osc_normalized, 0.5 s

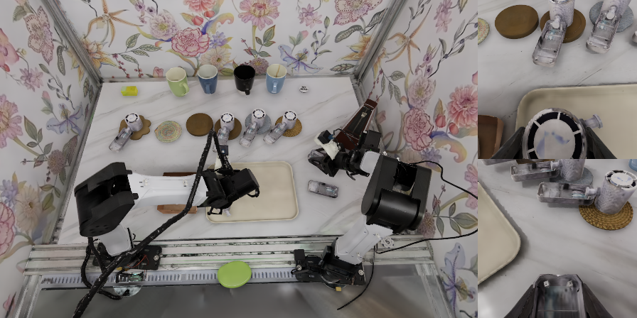R 366 -278 55, 46 67 -59, 83 -56 1, 42. L 269 35 81, 75 8 -66, 8 -100 -4, 53. Camera -137 -41 878, 50 3 -87, 7 -100 0

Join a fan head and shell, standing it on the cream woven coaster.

[-0.204, 0.281, -0.026, -0.147, -0.314, 0.417, 1.00, -0.186, -0.056, 0.238, -0.041, -0.296, -0.129, 0.75]
